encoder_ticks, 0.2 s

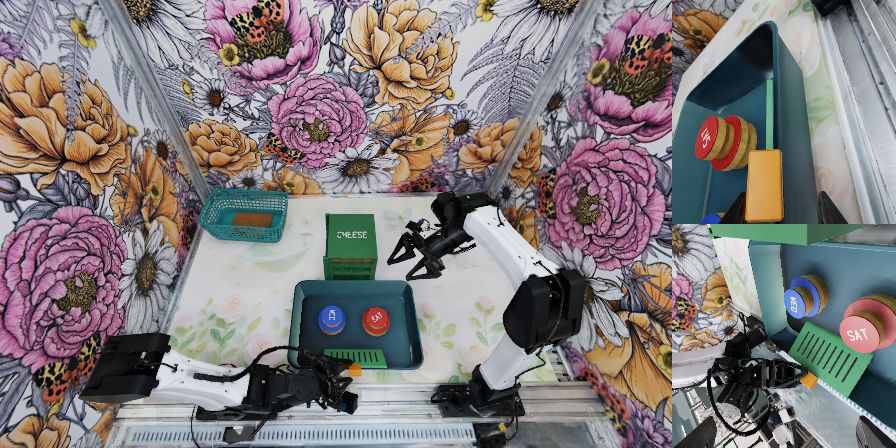R joints 12 99 90 -86 -52 10, 259 -112 236, -21 75 -62, -11 -65 -75, 82. L joints -90 58 5 23 -22 38, 59 29 77, 36 -80 -48, -74 6 -67, 42. Camera -133 47 886, 64 1 -77, -1 -100 -2
2185,3172,3072,1066,1462,2166,82,1023,2711,2107,2310,1799,2476,42

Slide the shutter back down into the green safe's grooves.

2185,3172,3072,1066,1462,2166,82,1036,2764,2116,2389,1816,2487,42
